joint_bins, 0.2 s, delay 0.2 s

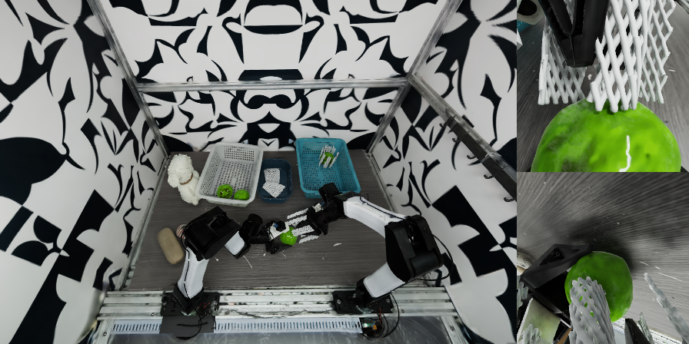R joints 18 92 55 -45 -41 50, 243 -110 83, -9 66 -74, -50 -68 -54, 32. L joints -42 117 34 60 36 15, 234 -56 26, 12 -93 -34, -99 -13 0, 69. Camera -127 63 907, 63 0 -78, -1 -100 0

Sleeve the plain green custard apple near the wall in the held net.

121 124 138 108 129 117 93 128 127 127 129 128 128 245
